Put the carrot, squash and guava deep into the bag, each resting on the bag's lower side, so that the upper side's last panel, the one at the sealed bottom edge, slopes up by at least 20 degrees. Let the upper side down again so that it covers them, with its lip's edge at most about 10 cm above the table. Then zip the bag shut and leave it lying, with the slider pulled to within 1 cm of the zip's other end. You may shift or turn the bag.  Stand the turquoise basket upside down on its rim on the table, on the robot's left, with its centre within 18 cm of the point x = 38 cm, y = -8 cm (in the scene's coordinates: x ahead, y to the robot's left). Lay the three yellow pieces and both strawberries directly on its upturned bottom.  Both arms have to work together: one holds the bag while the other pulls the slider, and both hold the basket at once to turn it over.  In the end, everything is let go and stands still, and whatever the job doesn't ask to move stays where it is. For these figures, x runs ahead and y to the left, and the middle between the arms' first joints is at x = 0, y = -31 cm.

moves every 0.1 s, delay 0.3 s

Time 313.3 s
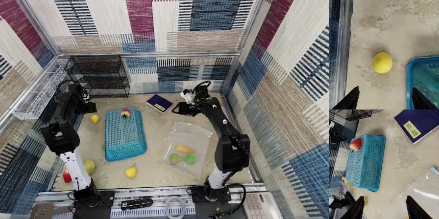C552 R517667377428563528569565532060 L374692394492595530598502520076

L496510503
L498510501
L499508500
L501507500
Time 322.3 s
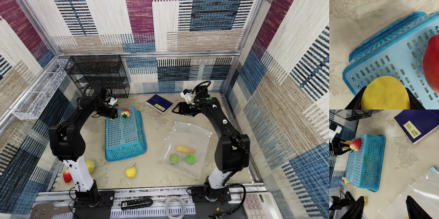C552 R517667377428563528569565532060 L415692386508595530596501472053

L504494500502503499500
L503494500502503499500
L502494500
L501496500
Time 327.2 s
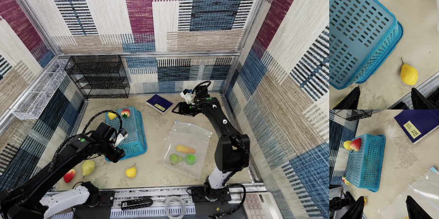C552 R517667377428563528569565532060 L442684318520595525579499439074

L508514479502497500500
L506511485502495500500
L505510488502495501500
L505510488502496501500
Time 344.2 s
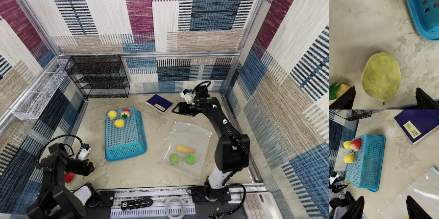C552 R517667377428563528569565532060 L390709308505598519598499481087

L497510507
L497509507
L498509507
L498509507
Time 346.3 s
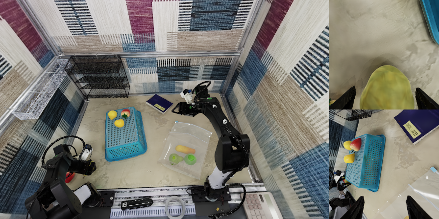C552 R517667377428563528569565532060 L389716310504598520598500481085

L498500499500500501492
L499499500500500501492
L499499500500500500492
L499499500500500500492
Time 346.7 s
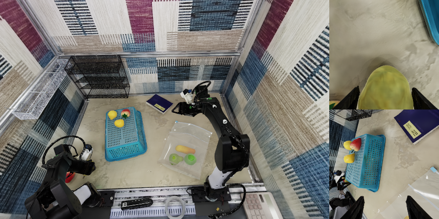C552 R517667377428563528569565532060 L389716310504598520598500481074

L499499500500500500492
L500499500500500500492
L500499500500500500492
L500499500500500500492
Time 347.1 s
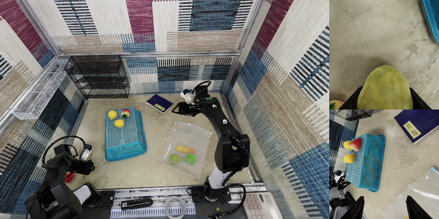C552 R517667377428563528569565532060 L389716310504598520598500481063

L500499500500500500492
L500499500500500500495
L500499500500500500495
L499476499500500500506
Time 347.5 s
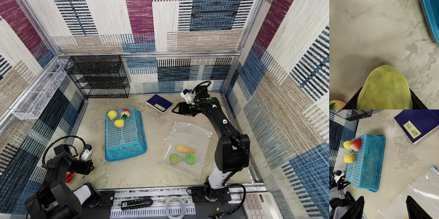C552 R517667377428563528569565532060 L389716310504598520598500481058

L499453497
L499433498
L503428496500502500500
L520438498496503497500
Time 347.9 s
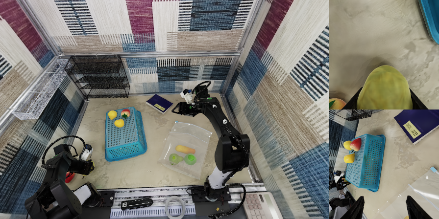C552 R517667377428563528569565532060 L389711310503598520598500482058

L533447502494504496500
L542463509494503496500
L540477512495499496500
L536487515495495497500
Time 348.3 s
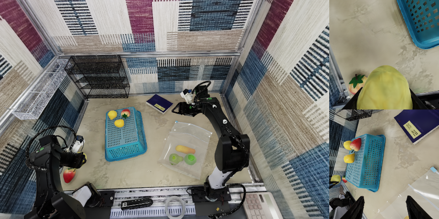C552 R517667377428563528569565532060 L391687314501597524597505477058

L522492511496493498500
L521490516498493500500
L523488520500493500500
L531486526500496500500
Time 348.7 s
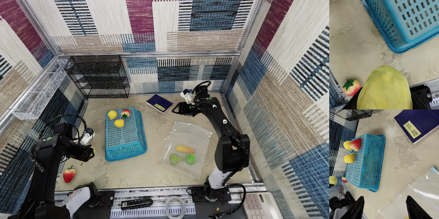C552 R517667377428563528569565532060 L404681318506598520596500471058

L521490521501495500500
L520490521501494501500
L524489523501495501500
L532486529502497501500
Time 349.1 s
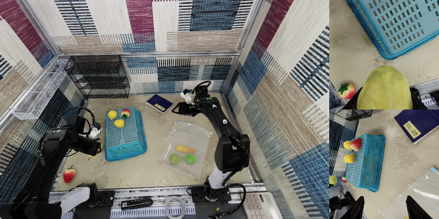C552 R517667377428563528569565532060 L413678324506598518596500471058

L523490523502497500500
L522490521502496500500
L525489523502496500500
L533486529
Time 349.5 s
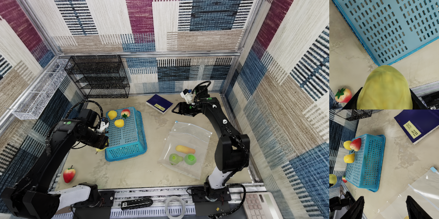C552 R517667377428563528569565532060 L422675331506598518596500471058

L525491522
L524493521501497500500
L526493522501498501500
L534490528
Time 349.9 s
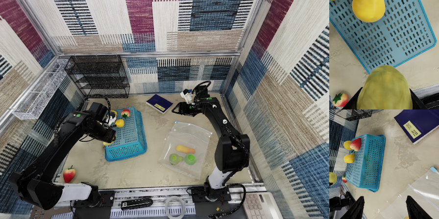C552 R517667377428563528569565532060 L430672338506598519596499471058

L525494521
L519508518500498501500
L517520516
L521527520501500501500
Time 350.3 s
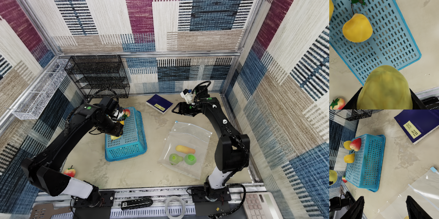C552 R517667377428563528569565532060 L439670345506598519596500471058

L518522518
L511523513
L506522510
L504524508
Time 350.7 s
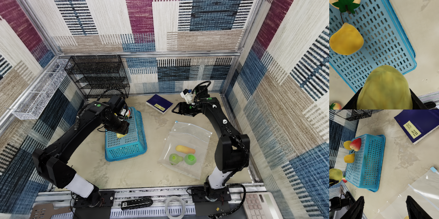C552 R517667377428563528569565532060 L444676348505598517596500471058

L504521508
L505517508
L504514508
L504513507
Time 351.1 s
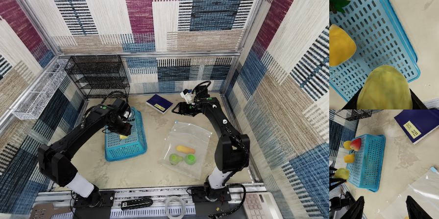C552 R517667377428563528569565532060 L444682349505598517596500471058

L503513506
L503513506
L503514505
L503510505
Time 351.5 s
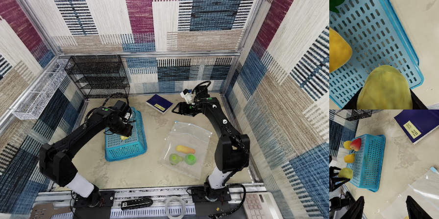C552 R517667377428563528569565532060 L445686350506598518596500471058

L502508504
L502506504
L502506503501499501522
L502506503500499501522
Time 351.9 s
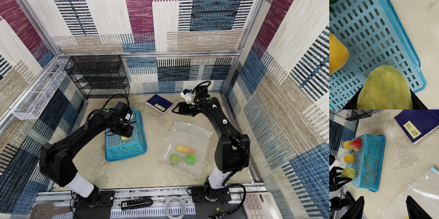C552 R517667377428563528569565532060 L445687350506598518596500471058

L502506502500500501514
L501506502
L501504501
L500502501
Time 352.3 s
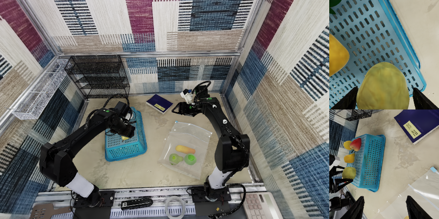C552 R517667377428563528569565532060 L445688351506598519596500471079

hold
hold
hold
hold
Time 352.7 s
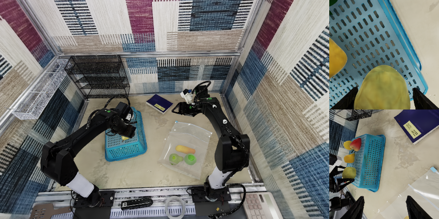C552 R517667377428563528569565532060 L445689351505598519596501471079

L498479497
L497457495
L483446487500497501500
L469447478501495502500
L456472467498493504500
L451485465499493504500
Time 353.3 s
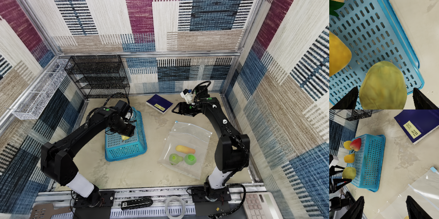C552 R517667377428563528569565532060 L446680352506598521596500471079

L453498467499494503500
L456505470499495503500
L459506474500496503500
L461505476501497503500
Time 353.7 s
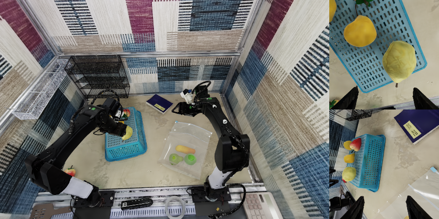C552 R517667377428563528569565532060 L433675342501598520598503479079

L461505477502497503500
L461505479503498503500
L462505480503498503500
L462506480503498503500
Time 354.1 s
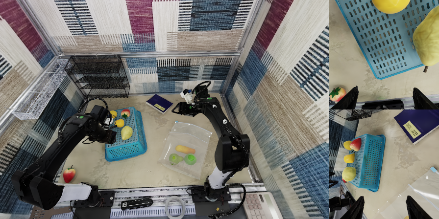C552 R517667377428563528569565532060 L422679335497599517599505486079

L463506480503499503500
L463507480503499503500
L463506480503499503500
L464507480503500502500
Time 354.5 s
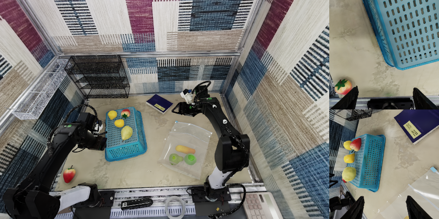C552 R517667377428563528569565532060 L408683326493598517599508494079

L465507480503500502500
L466508481503501502500
L467508482503502502500
L467508483503503502500
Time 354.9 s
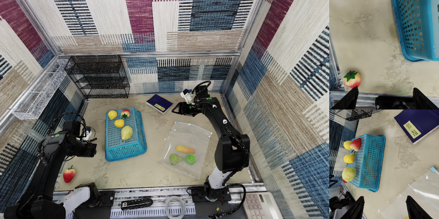C552 R517667377428563528569565532060 L394686318488598517599512502079

L467508483503503502500
L467507484504503503500
L470506486504504503500
L479503493505505503500
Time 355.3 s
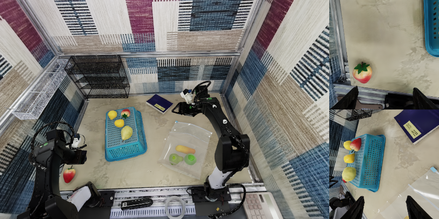C552 R517667377428563528569565532060 L382690310485598515599514509079

L482502496505506502500
L484502497504505502500
L484502496504503502500
L487502498503503501500
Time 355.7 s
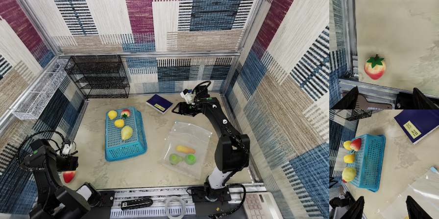C552 R517667377428563528569565532060 L374693305483597515598516511079

L489501499504503501500
L490501500504503501500
L492500500504502501500
L493501500503502501500
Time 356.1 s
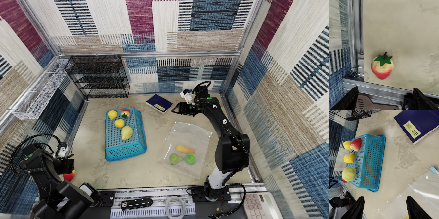C552 R517667377428563528569565532060 L369694302482597515598517512079

L493501500503502500500
L493501500503502500500
L495499501503502500500
L498498503504502501500
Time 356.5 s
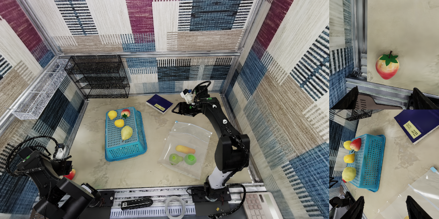C552 R517667377428563528569565532060 L366695301481597515598518512079

L500497504504502501500
L500497504504502500500
L500497504504502500500
L500497504503502500500
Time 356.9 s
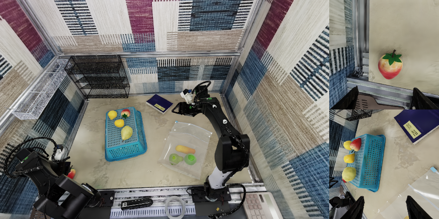C552 R517667377428563528569565532060 L365696300481597515598518512079

L500497503503502501500
L500497503
L500498502
hold
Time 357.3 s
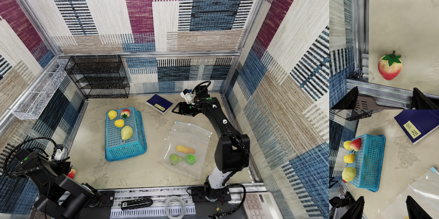C552 R517667377428563528569565532060 L365696300481597517598517511079

hold
hold
hold
L500515500
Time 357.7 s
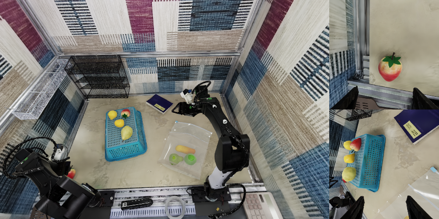C552 R517667377428563528569565532060 L365695301480596519598518510079

L499529502
L498537503
L494533506
L490525507
L490514507501499503500
L491512507501499502500
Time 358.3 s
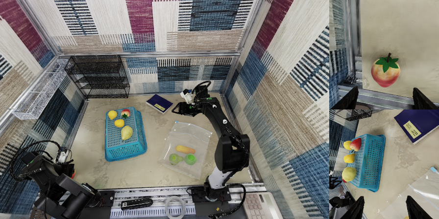C552 R517667377428563528569565532060 L367704300483597517598516510079

L493511506
L496514504
L498513503
L498511503
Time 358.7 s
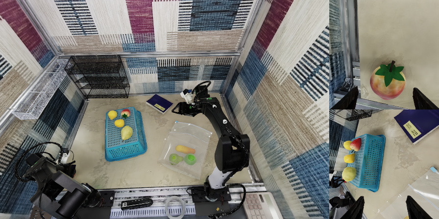C552 R517667377428563528569565532060 L364710302481596518598517510079

L497510503
L497510503
L498510503
L499507503
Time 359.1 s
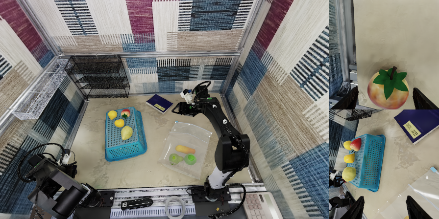C552 R517667377428563528569565532060 L364713302481596519598517510079

L499504502
L499502502
L500503501
L501503500
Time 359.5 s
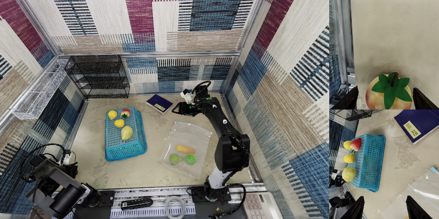C552 R517667377428563528569565532060 L363716302481596519598518510079

L501503500
L501502500
hold
hold
